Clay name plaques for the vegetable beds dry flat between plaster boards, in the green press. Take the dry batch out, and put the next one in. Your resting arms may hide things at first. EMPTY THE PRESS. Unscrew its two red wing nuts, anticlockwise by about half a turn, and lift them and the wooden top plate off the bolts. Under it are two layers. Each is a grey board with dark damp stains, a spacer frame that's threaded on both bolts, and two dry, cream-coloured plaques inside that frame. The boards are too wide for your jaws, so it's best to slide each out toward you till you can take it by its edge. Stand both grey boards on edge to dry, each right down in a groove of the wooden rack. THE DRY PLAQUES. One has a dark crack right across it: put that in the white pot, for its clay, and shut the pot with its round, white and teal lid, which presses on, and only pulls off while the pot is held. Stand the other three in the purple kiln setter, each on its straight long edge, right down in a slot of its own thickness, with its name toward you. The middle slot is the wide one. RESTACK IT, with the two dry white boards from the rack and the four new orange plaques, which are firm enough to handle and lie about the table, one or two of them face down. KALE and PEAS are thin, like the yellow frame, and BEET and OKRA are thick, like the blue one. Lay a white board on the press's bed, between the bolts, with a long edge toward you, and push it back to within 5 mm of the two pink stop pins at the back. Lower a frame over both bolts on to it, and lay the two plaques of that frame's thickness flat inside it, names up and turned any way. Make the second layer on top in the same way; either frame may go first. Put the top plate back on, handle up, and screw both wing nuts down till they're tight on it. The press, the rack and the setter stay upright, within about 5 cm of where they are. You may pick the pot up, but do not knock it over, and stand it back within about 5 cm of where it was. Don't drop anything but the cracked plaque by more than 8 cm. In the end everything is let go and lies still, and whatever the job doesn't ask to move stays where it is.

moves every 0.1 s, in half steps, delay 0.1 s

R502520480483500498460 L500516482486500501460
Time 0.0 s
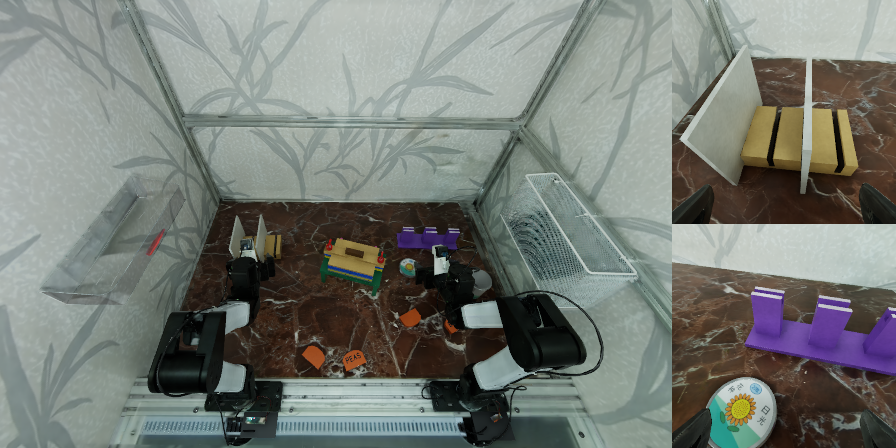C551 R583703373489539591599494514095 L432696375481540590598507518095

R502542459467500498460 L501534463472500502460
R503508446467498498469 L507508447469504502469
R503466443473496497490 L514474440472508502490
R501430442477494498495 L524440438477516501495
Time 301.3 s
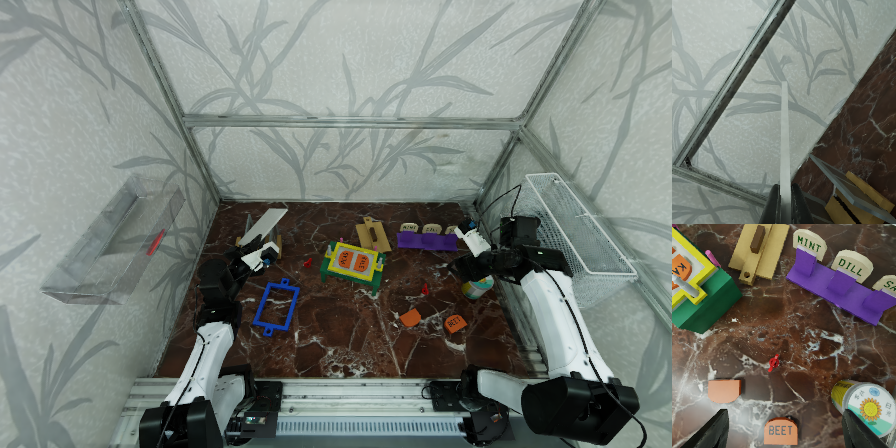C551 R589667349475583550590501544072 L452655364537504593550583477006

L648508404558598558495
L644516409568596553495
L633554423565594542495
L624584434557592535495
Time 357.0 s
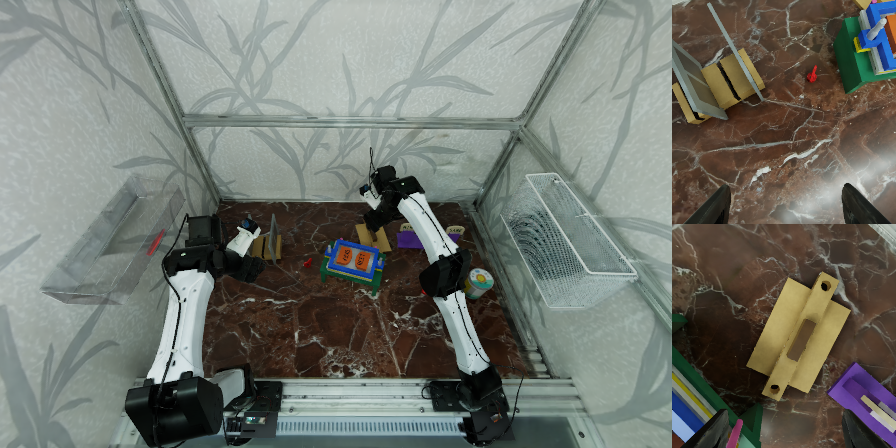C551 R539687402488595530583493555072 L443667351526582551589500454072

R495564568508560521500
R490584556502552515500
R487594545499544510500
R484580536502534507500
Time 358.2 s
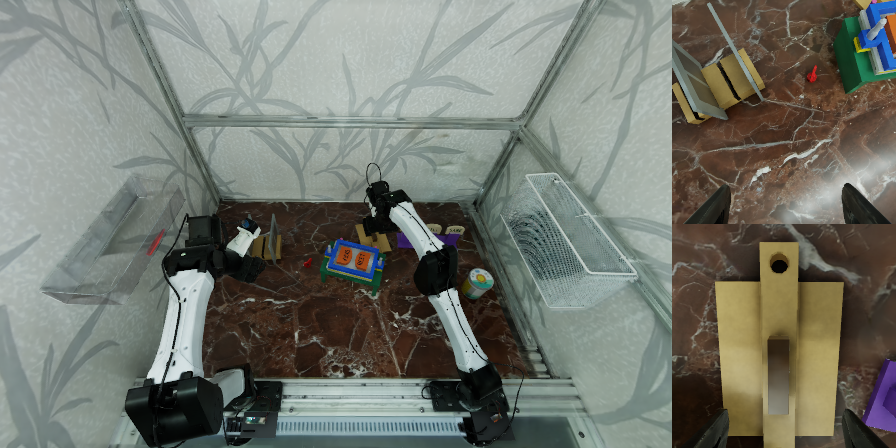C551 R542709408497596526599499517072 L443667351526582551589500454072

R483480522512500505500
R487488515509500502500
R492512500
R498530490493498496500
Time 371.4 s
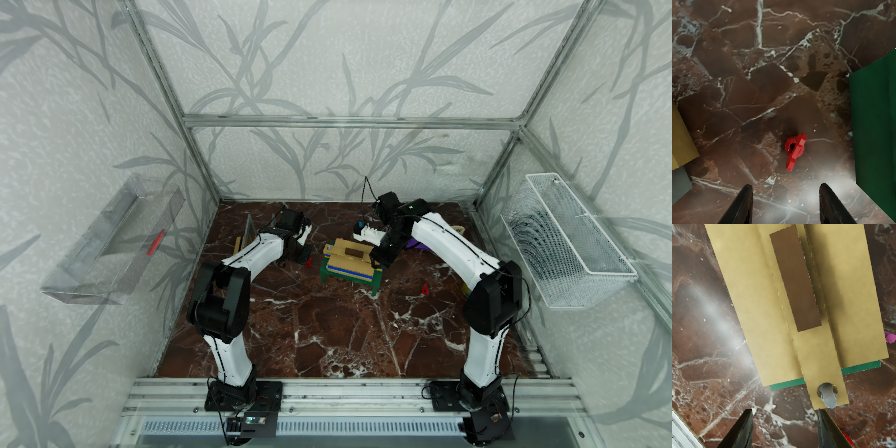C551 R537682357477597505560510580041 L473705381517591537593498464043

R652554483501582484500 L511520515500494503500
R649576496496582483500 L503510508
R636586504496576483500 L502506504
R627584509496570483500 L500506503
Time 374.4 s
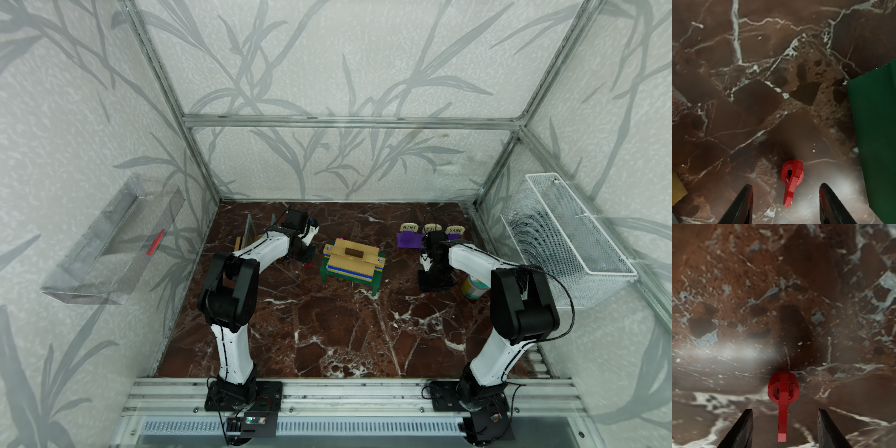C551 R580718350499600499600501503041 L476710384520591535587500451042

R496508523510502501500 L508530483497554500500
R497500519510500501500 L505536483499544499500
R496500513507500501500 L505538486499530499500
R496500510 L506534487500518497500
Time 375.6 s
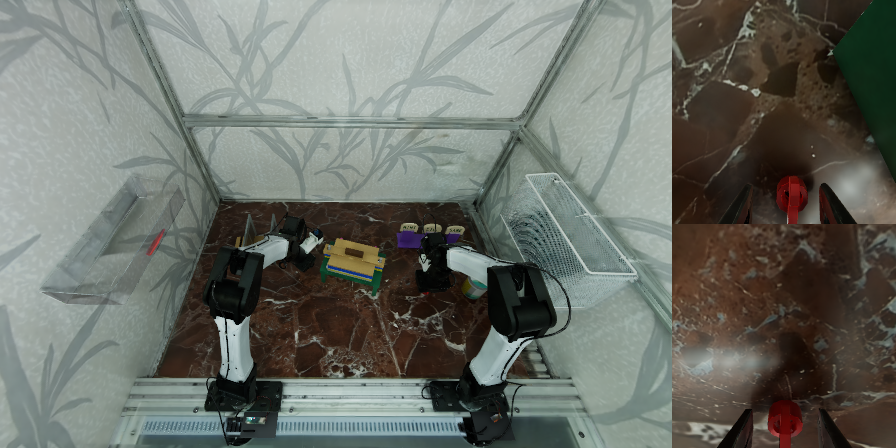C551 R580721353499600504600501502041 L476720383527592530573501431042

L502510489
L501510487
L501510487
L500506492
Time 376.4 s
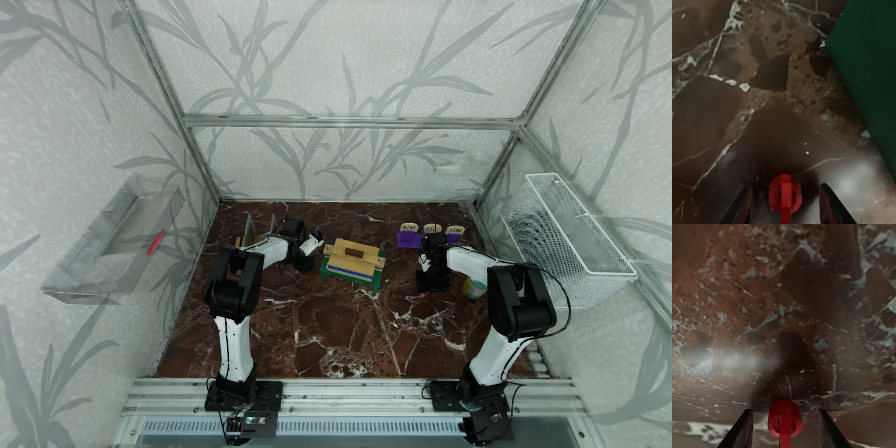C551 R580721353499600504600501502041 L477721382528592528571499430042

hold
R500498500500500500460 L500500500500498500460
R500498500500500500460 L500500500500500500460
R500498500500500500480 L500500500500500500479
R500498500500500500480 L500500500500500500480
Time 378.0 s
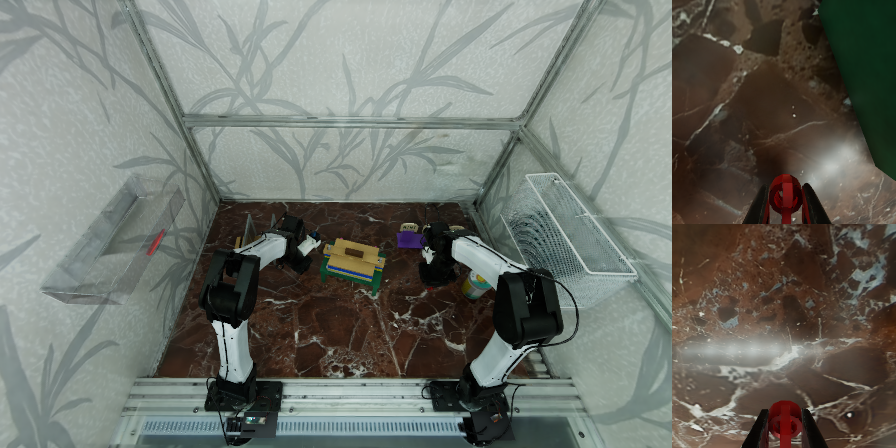C551 R578704352500600499600500501020 L474715375524595519577494436020

R427346510500496500490 L484330397491454510490
R417374514503496500490 L486326402492450512490
R409408521500496500490 L486328404491446513490
R395460524494496497490 L498330431492446512490
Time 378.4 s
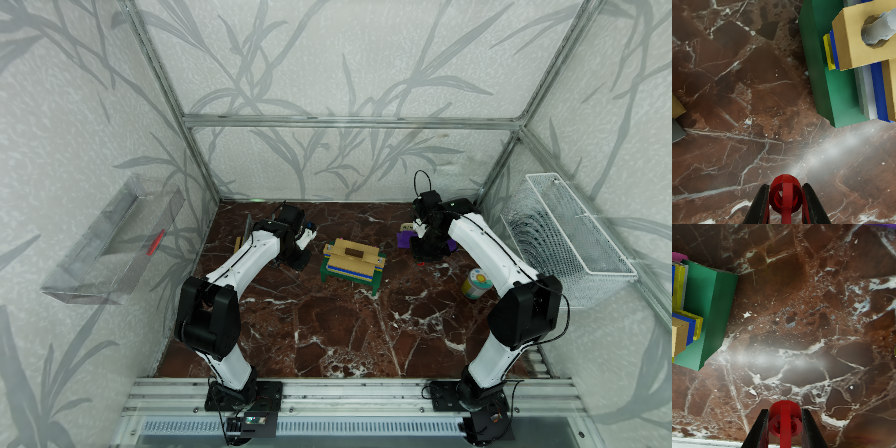C551 R564677358496600509600503506020 L474689363518596523587495451020

R387490533494494497490 L506336452495448512490
R397518528494494497490 L521356495502450507490
R408532522496496496490 L534384531506452503490
R436534515496498496490 L535414548511454497490
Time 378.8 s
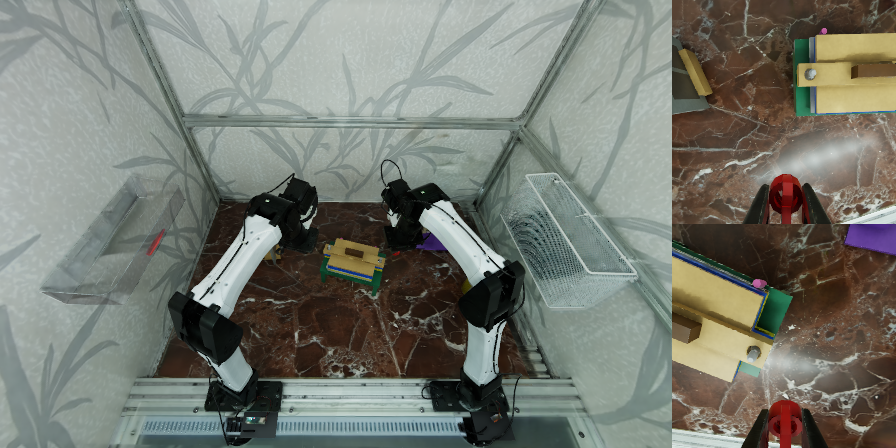C551 R546674363495600508599504512020 L481660362514594531595496470020

R453528514 L534424549519454493490
R475520510 L529438542522452490490
R488512511 L531444544523452489490
R493508510 L524482543515450492490
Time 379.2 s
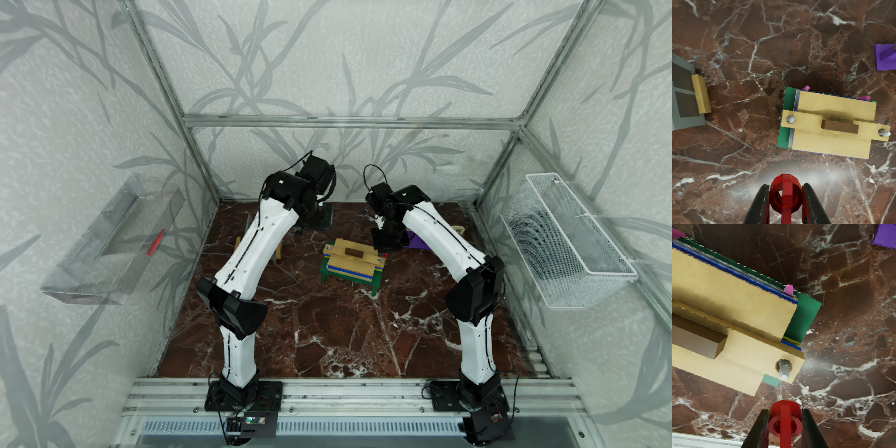C551 R539678364496600507599503513020 L490649371514589543599491487020

R493508510 L519514541507448495490
R493508507 L513560530495448503490
R493508507 L513584528491448508490
R493508507 L514606532491452510490
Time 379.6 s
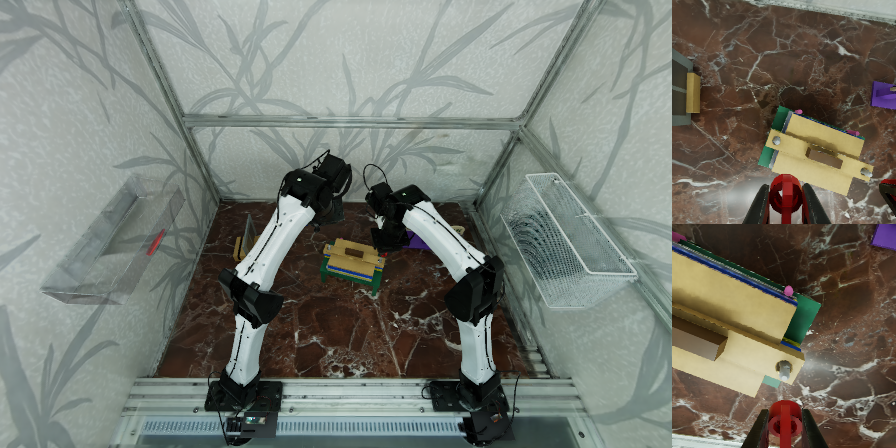C551 R539678364496600507599503512020 L495653377507589545599488508020

R495506506 L506576524495464509490
R496502502 L500538518502476507490
L495498512509484502490
L493482507511490502490
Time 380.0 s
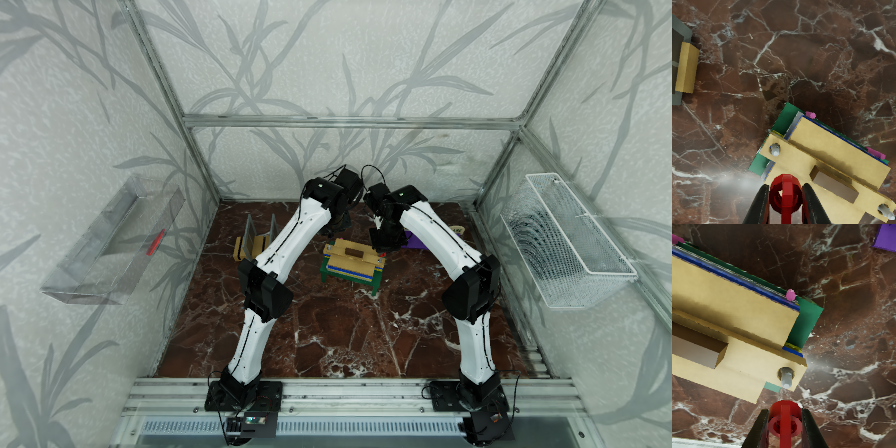C551 R538679365497600507599502512020 L497667380497592539597493523020

L493482505510492504490
L492482503510494504490
L493484502507496504490
L494486500
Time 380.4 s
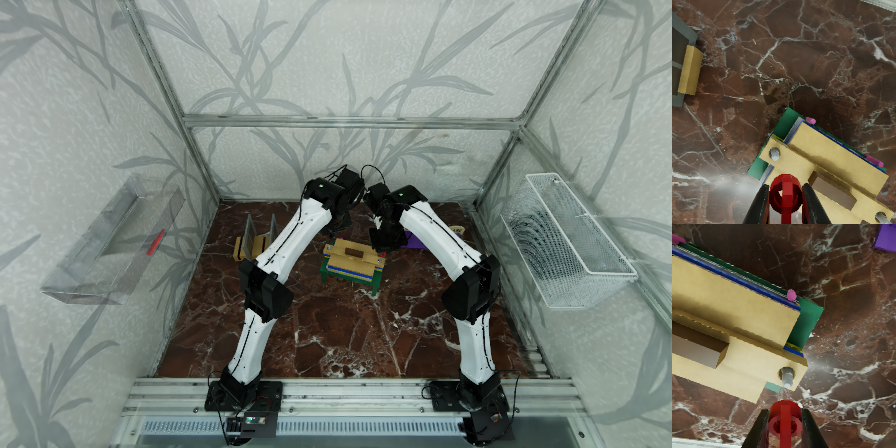C551 R538679365497600507599502513020 L497666381495591541596493526020

L496488499
L497488497
L498490496
L498490496
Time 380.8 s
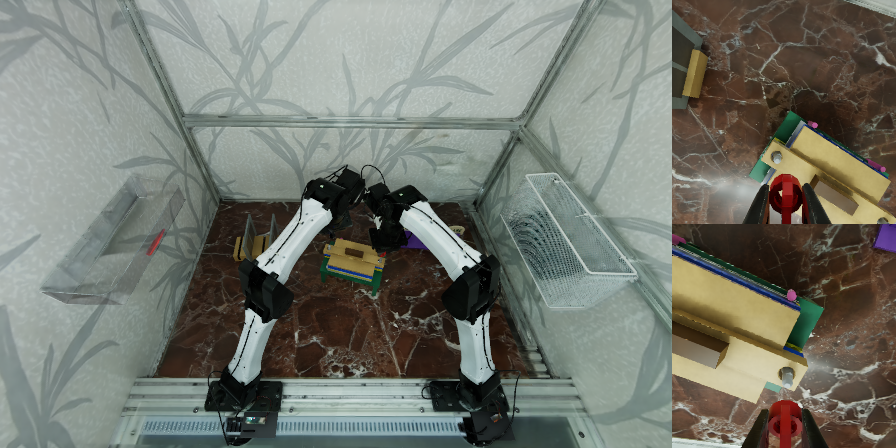C551 R538679365497600507599502513020 L497666381493590542596495527020

L498490496
L500492497
L500494497
L500496497
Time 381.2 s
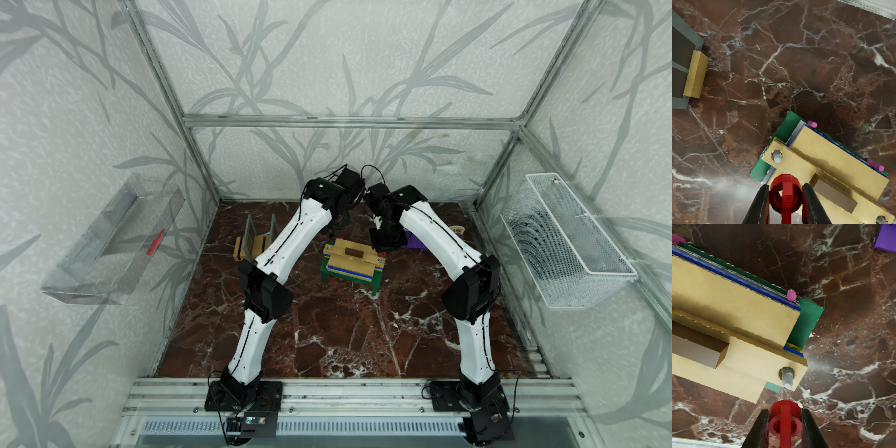C551 R538679365497600507599502513020 L496665381494590543596494527021

hold
hold
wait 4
R503502500496498504490 L500532494493492496490
R503502500492498509490 L499554489487486496490
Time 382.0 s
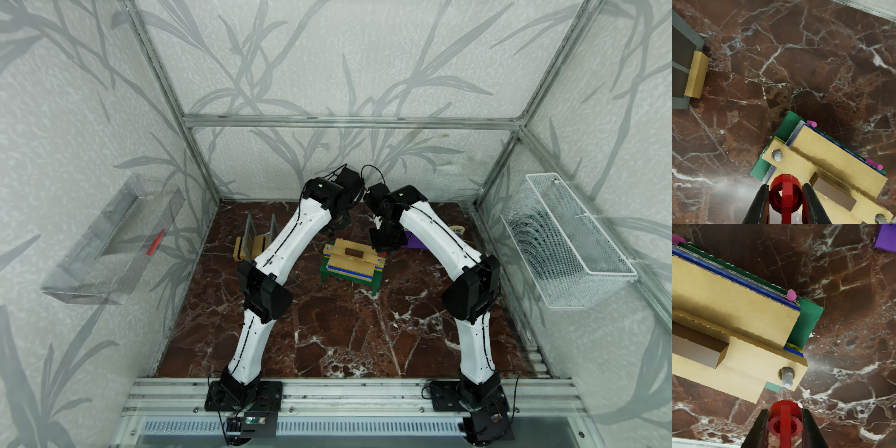C551 R538679365497600507599502513020 L496665381494590543596494527021

R503504500492498509490 L499560489487484496490
R501508499493498507490 L504556498494488495490
R503514500493498505490 L506550503498492493490
R504516501495498503490 L506544505501494493490
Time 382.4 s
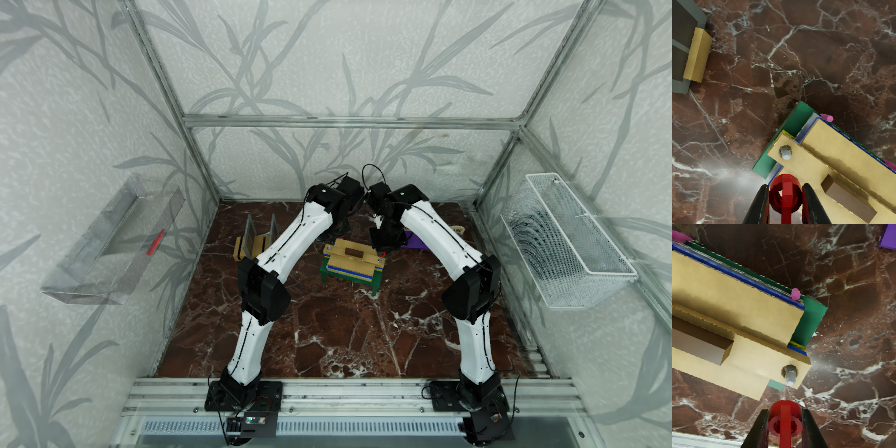C551 R538678365495600506599505513020 L495673378490593536595497532021

R504518501493498502490 L509532511504496493490
R504520501493498502490 L508528512504496493490
R504520501 L506522511503498494490
R506522503 L505520507
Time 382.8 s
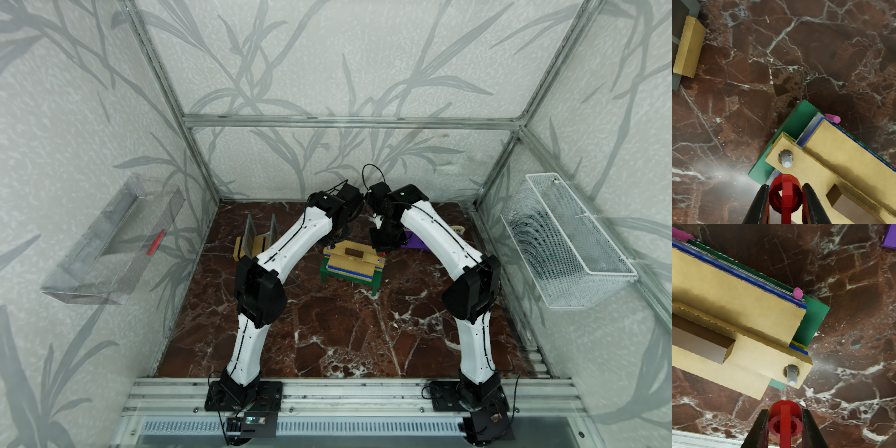C551 R538678365494600505599505514020 L495678378491593536594496533021

R506524503 L505520507
R507526501 L503522503
R504526501 L502524504
R506522503 L503522503
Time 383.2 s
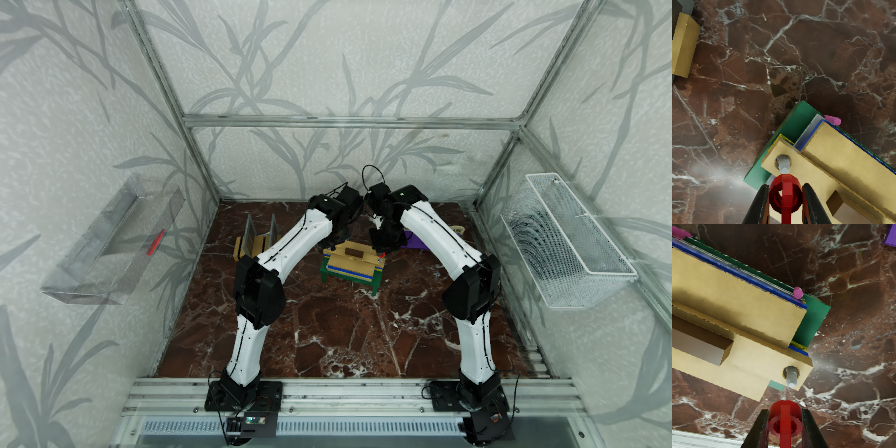C551 R538679365494600505599505514020 L496681378492593537594495533021

R504516504 L502514504
R506516503 L503510503
R504516501 L501506501
R504516501 L500508500
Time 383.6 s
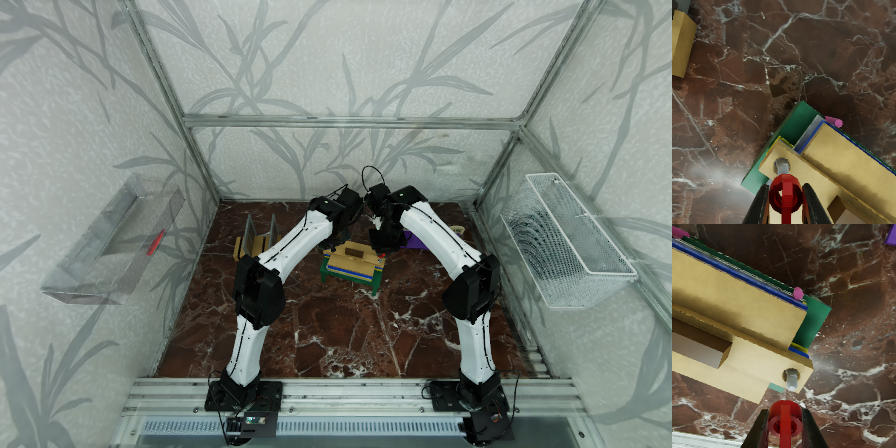C551 R538680365494600504599505514020 L496682379492592537594495533021

R504512501 L499508501
R501508501 L499508501
R500506500 L500508500
L501506499
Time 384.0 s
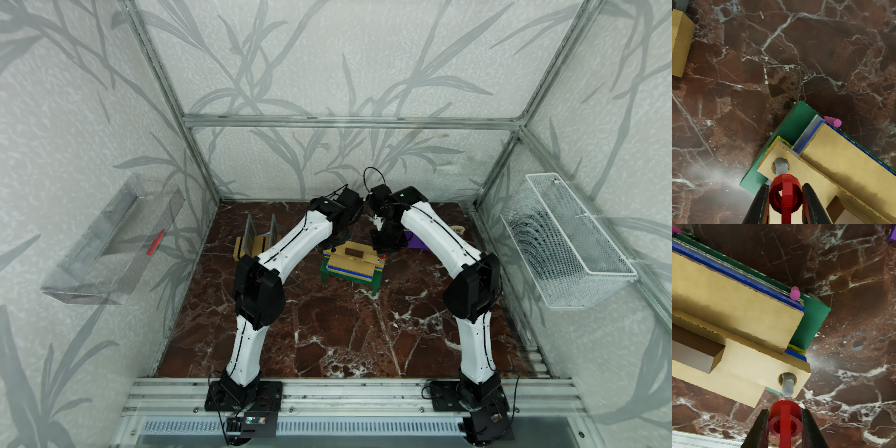C551 R538681365493600503599506514020 L496682379493592537594494533021

L501504499
hold
hold
hold
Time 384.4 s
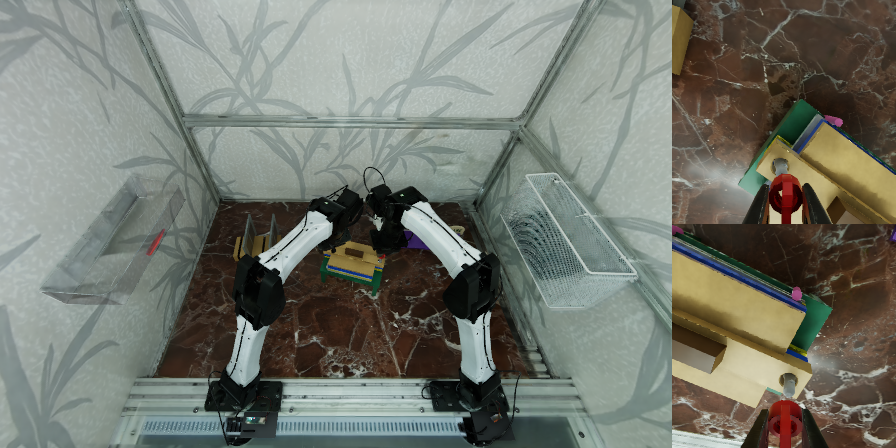C551 R538681365493600503599507514020 L497683378493593537594494533021

R503508500 L497504503
R503512500 L495510503
R501510501 L496510502
R502502504 L496506502
R500496506 L497500503
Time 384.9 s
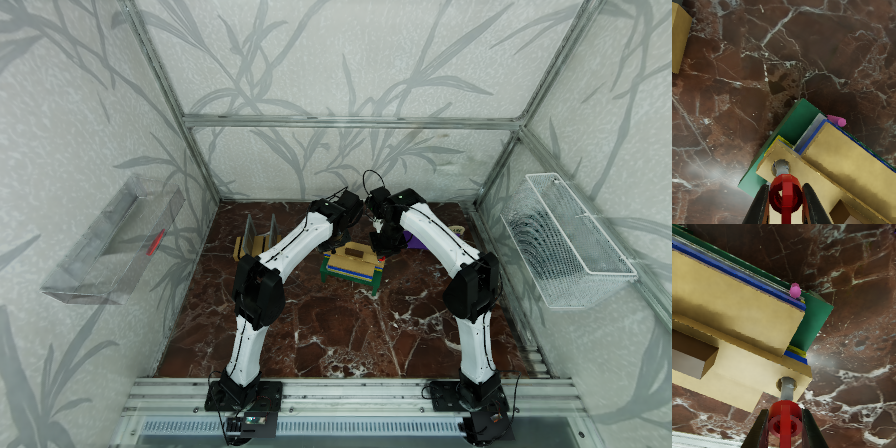C551 R538684364494600501599506514020 L497684378493593537594494534021

R502496504 L497498503
R501496501 L497498503
R501496501 L496498502
R501496501 L496498502
R501494501 L496498502
R500494500
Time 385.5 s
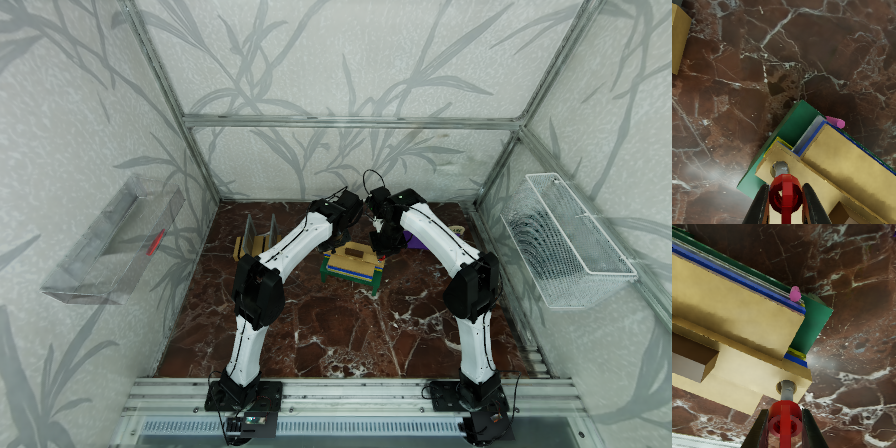C551 R538684365494600502599506514020 L496684379493593537594494534021

R500494500
R500494500
R500494500
R500496500
R500494500
R500496500
R500496500
R500496500
R500496500
R500496500
R500496500
R500496500
R500496500
R500496500
hold
R500496500
R500500500 L499506501
R500504500 L499512501
R500510500 L499518501
R499514501 L500520503
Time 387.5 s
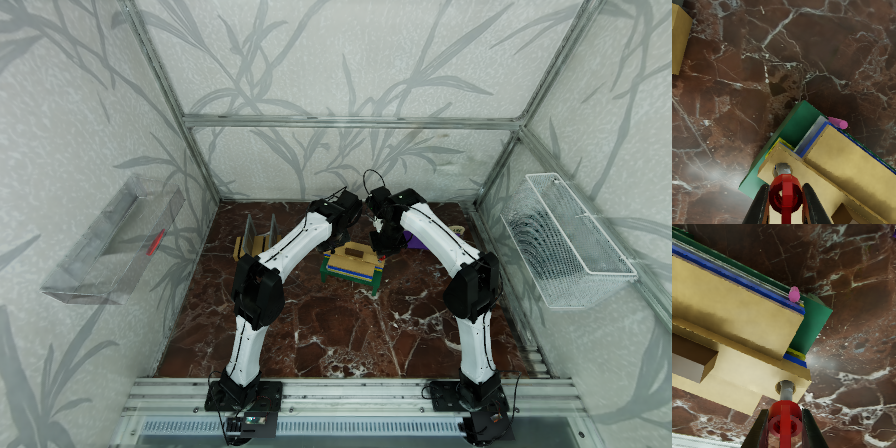C551 R539684365493600502599506514020 L496685378493593537594494534021

R500520500 L502518504
R500522500 L502518504
R501518496501516499490 L503518500501514501490
R503514494501530499490 L505516494502528504490
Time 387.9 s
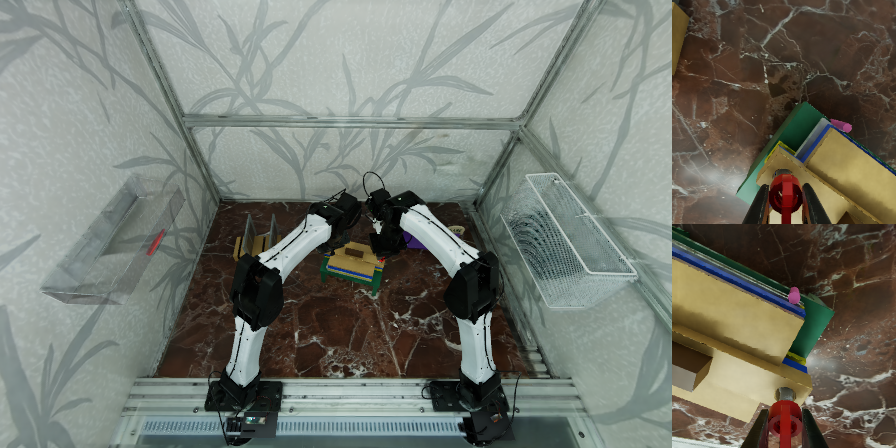C551 R539686365494600502599506514020 L496687379493592538594493533021

R501514493498544496490 L507514493502542507490
R503514494497552492490 L510510495500550508490
R503514497497556489490 L507510498498554509490
R503516500496558486490 L506510500498558509490
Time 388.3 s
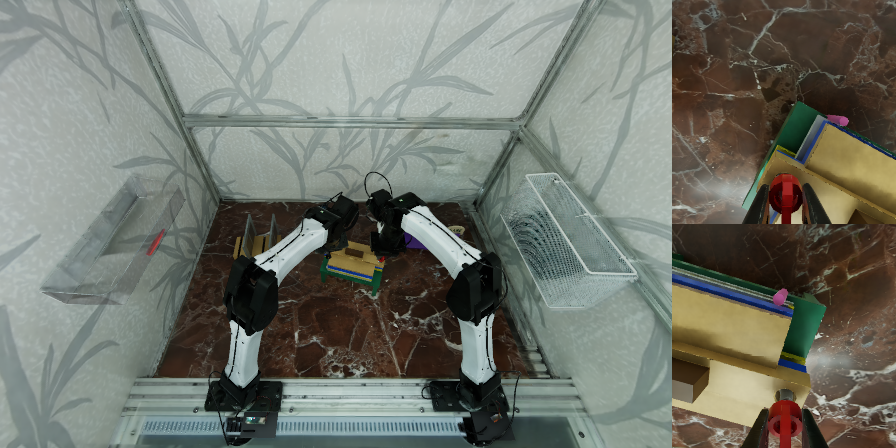C551 R539686365493600504600507495020 L496688379498591541599495516021

R503516500497544489490 L504510498496544507490
R501524499495528490490 L504508496496528504490
R501530496492514491490 L503508497497514503490
R498530496492508491490 L503508497499508501490
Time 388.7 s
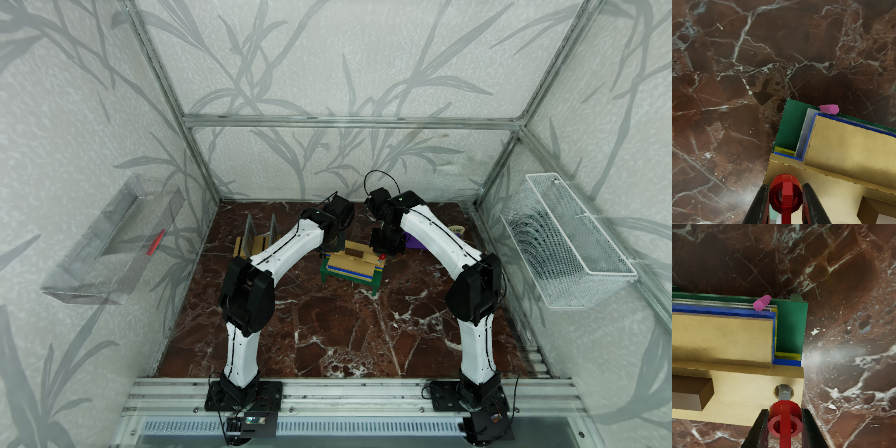C551 R539684366496600507597506476020 L496688379503592540600498497021

R498530496494504492490 L503508497
R497530497494502492490 L503508497
R497526497495502493490 L503508497
R500518497497500495490 L503508497
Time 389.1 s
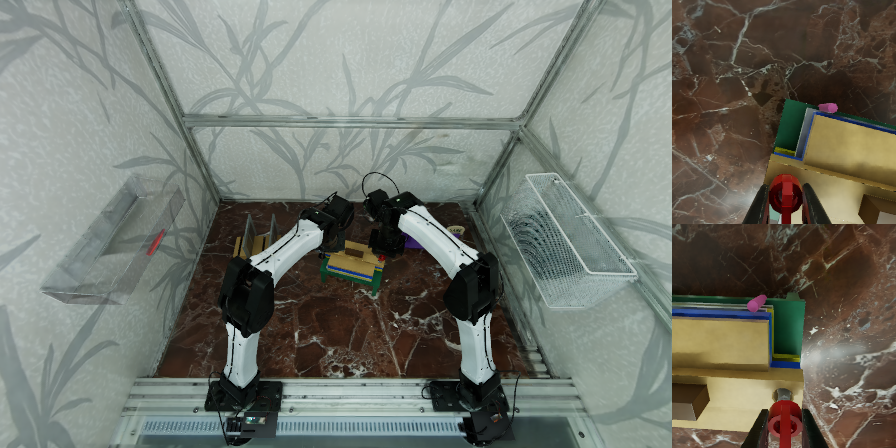C551 R539686365498600505596504474020 L496688379503591540600499495021

R504512498 L503506497
R504504498 L503506497
L501506499
L501506499
L501506499
L501506499
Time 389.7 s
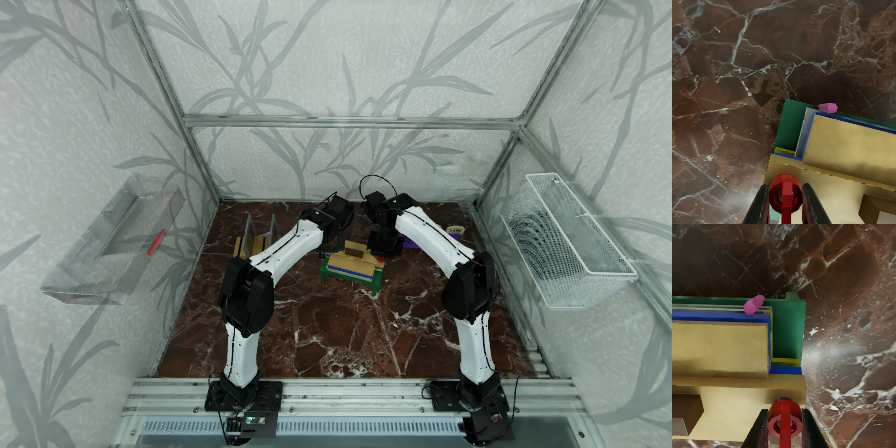C551 R538688365499600504596502474020 L496688379503591540600499494021

L501506499
L501506499
L501506499
L501506499
L500506500
L499506499
L500506500
L501506499
L501504499
L500504500
L499504499
R501498499499520499490 L500504500499524501490
R501498501499538499490 L503502500499546501490
R501498501499570499490 L504504498499582501490
R501498501499594499490 L504504498500608503490
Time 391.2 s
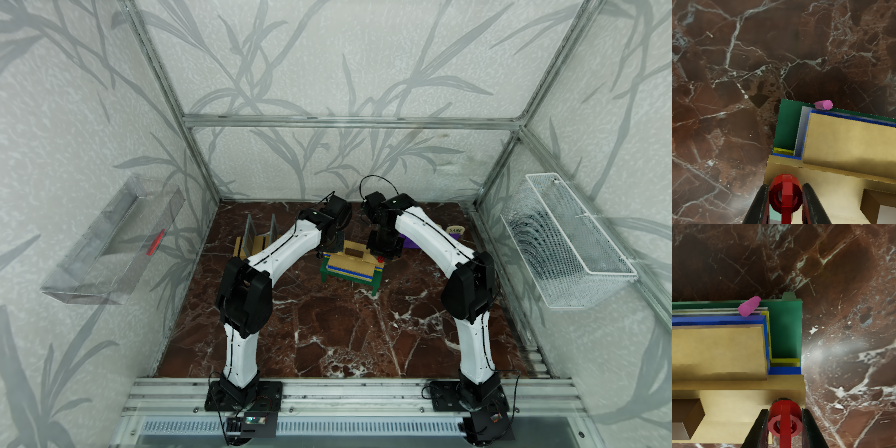C551 R538688365499600504594502465020 L496688379508592539599499483021

R503498500499614499490 L504504498502630504490
R503498500497624500490 L505504497503644505490
R503500500497628500490 L507504495506646505490
R501498499497626500490 L505504494506646505490
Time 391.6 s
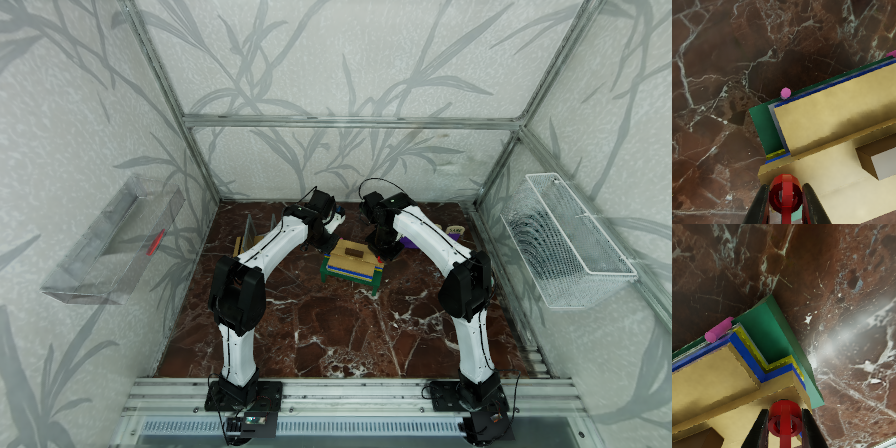C551 R538688366501600503565502424020 L497688379529592527573496432021

R501498499499610499490 L505504494507626504490
R501498499500594500490 L503504494507608504490
R501498499500564500490 L501504496507574501490
R500498500500540500490 L501504496504546501490
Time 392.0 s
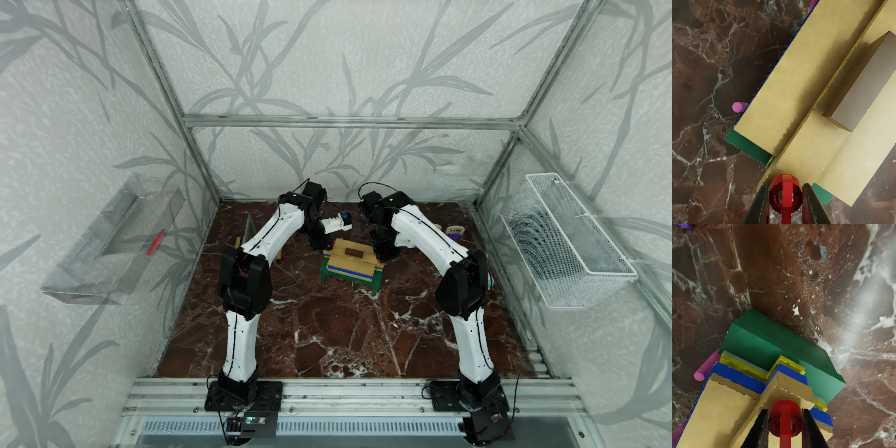C551 R538688366502600502520502402020 L497689379539592507525497403021

R500498500499522499490 L503502497504524501490
R500498500499512499490 L501502499501514501490
R500498500499508499490 L501502501501508501490
R501498501499506499526 L501502501500506500526
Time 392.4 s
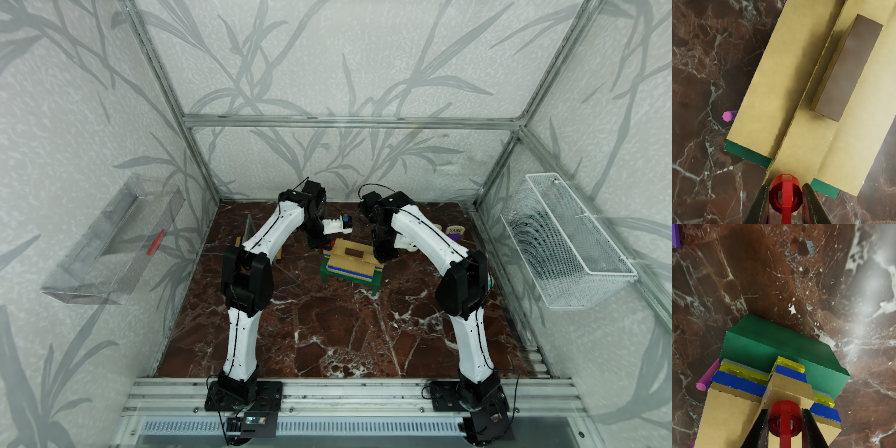C551 R538688366503600502509502400020 L497689379540592505512500401021

R501498501499504499526 L501502501500502500526
R500498500499502499522 L501502501500500500522
L503490503
R497498503 L503482505
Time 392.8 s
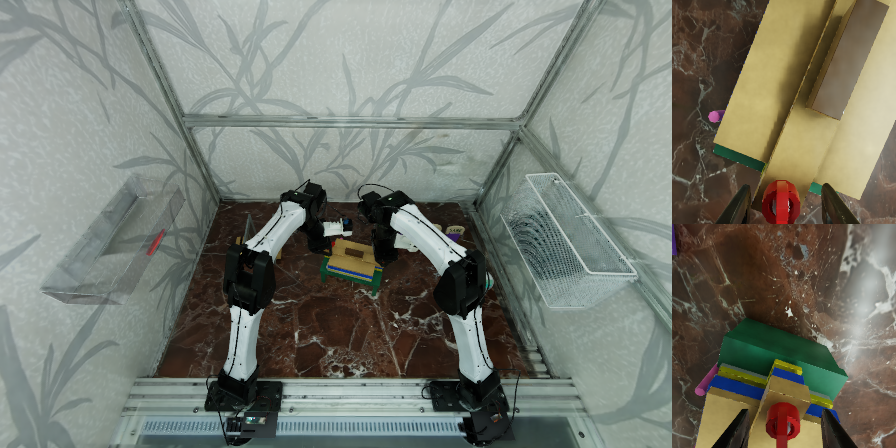C551 R539688366504600501506501400045 L497691378538592501510497401045

R497498503 L502482504
R496498502500456503500 L500482506502456507500
R496498502499412504500 L500484506498414517500
R496500502497376506500 L497484506490378526500
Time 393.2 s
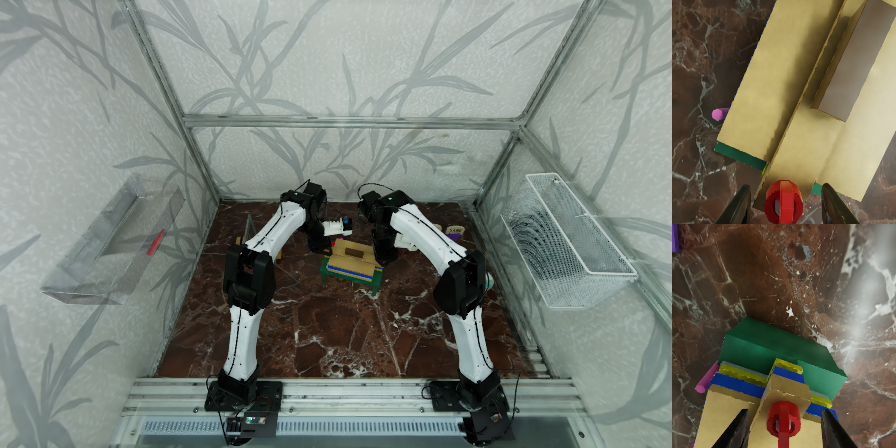C551 R539688366504600501514500401045 L497692378537593503518496402045

R496500502497358506500 L496480507487358529500
R494496500498350509500 L490484505480346528500
R493492502499344510500 L485492502472340526500
R493488502499342510500 L477512501466338517500
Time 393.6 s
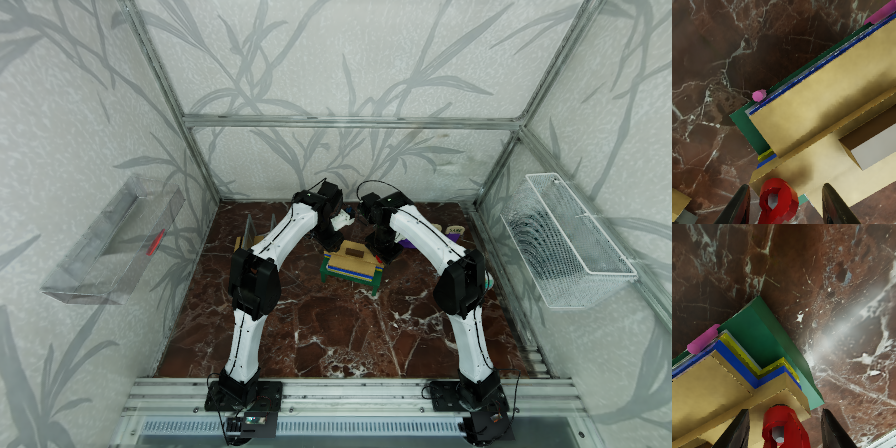C551 R539689365504600499571496429045 L500687379520597515570496429046

R496486502499342510500 L467526492460336512500
R496486499498342509500 L462524482465336503500
R496486499498342509500 L468516482470338497500
R497486500498342509500 L472516477474338493500
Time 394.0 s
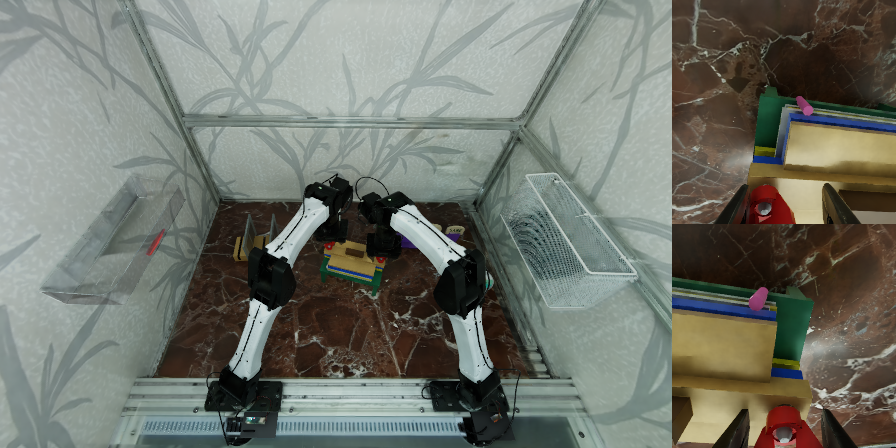C551 R539690365503600498600497495045 L499687382510599513599490496046

R496486502499342507500 L477516472473340492500
R496486504500342508500 L486518471474340490500
R496488504500340508500 L490516478478340491500
R496488504500340508500 L499514477481340488500
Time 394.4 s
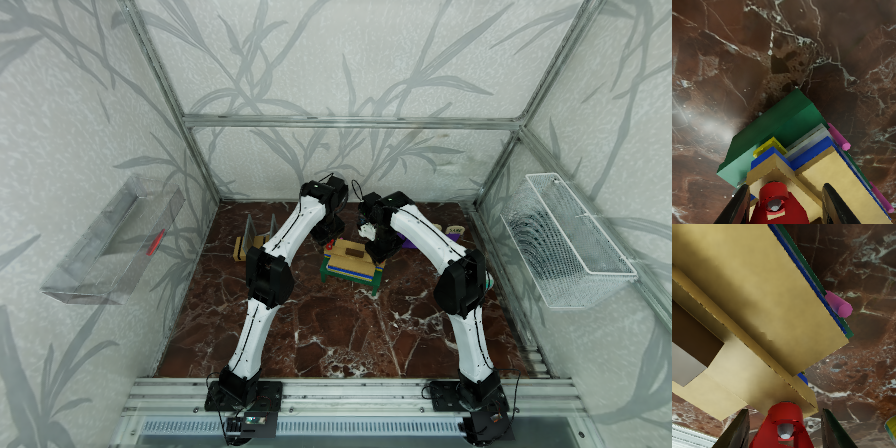C551 R539689364505600497577499564045 L496688381508599511574486566046

R496488504500340508500 L499512483484342488500
R496488504503384508500 L494512489488384495500
R496488504503428508500 L491508495493424499500
R496488504503462508500 L491500498497460503500
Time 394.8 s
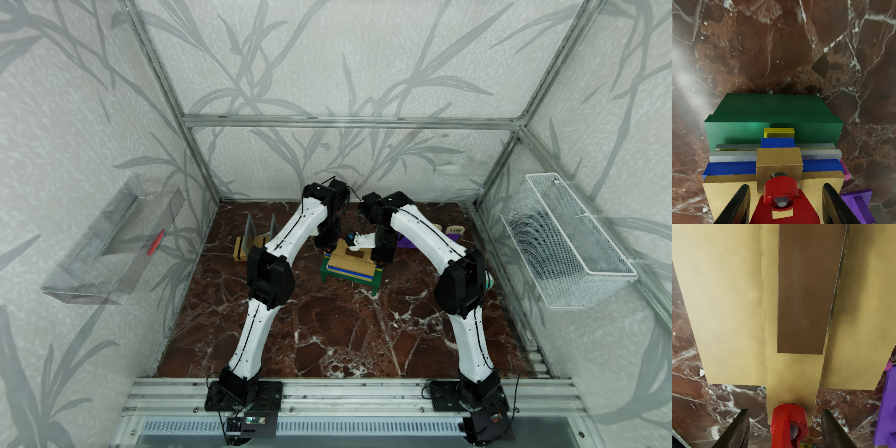C551 R540689365505600497521502598045 L497689379508599508519490598046

R496488504503480508500 L491500498499478504500
R496488504503488508500 L491500498499486504500
R496488504503494508500 L491500498500490506500
R495488503503498508500 L491500498500494506500
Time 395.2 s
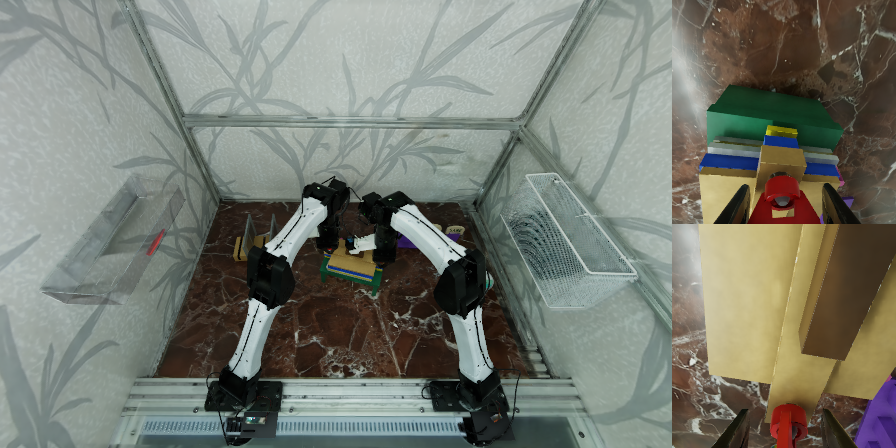C551 R540689365505600498509502600045 L497689379508599508507491599046

R494488500502500507500 L491500498500498506500
R494488497502500507500 L493500496
R497490497 L494500497
R497494497
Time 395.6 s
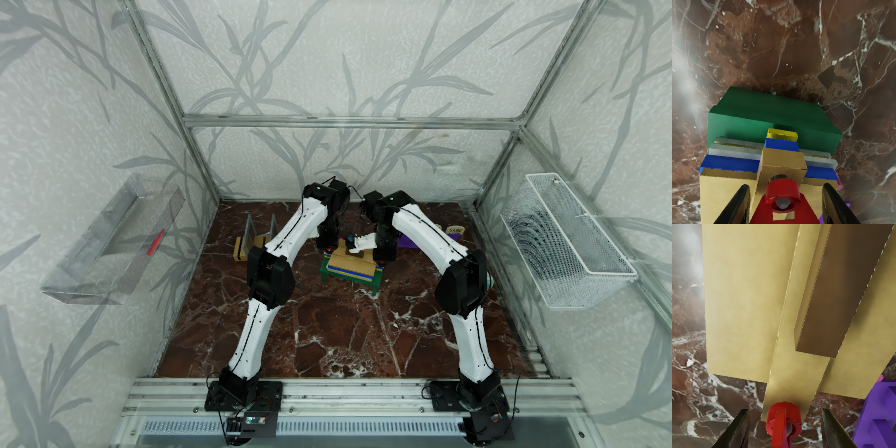C551 R539688365503600499508501600045 L496689379506599509504491600046

hold
hold
R500504500
R500504500
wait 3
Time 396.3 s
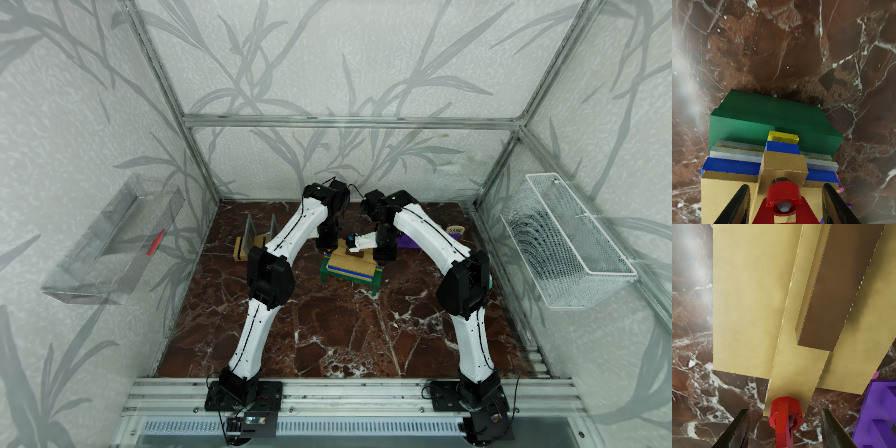C551 R539687365501600499508501600045 L496690379505600508504491600046

hold
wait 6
R500502500499500499460 L501490499
R500502500499500499460 L501484499503500497500
R500502500499500499474 L501478499505500497500
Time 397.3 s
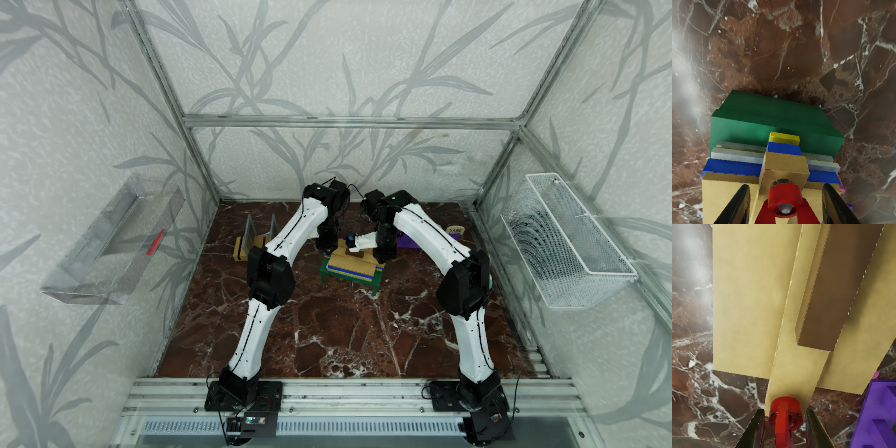C551 R539687365501600499508500600023 L496690378505600508505492600046

R501502499499500499480 L504470501507500495500
R501502499499524499480 L503474503507500495500
R501502499499548499480 L503482503505500497500
R501504499499584499490 L504488504
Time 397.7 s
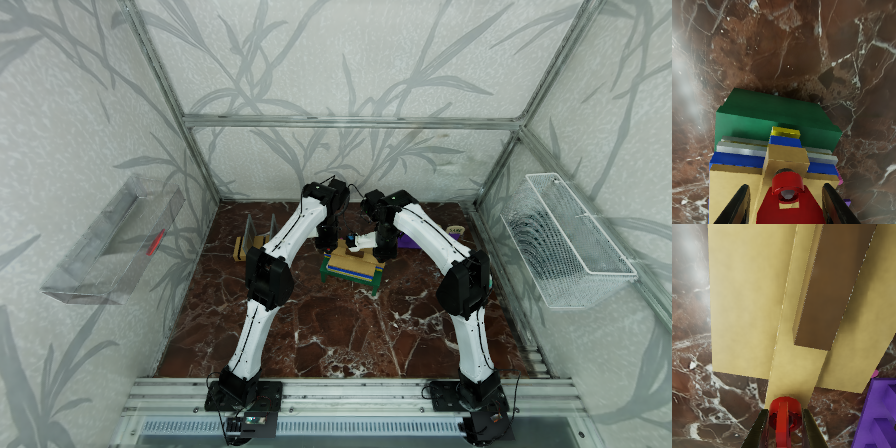C551 R539687365501600499513500599020 L496688378506599509505490599046

R501504499499610499490 L504490504
R501504499497634500490 L502490504
R501504499497648500490 L502490504
R501504499497652500490 L502490504
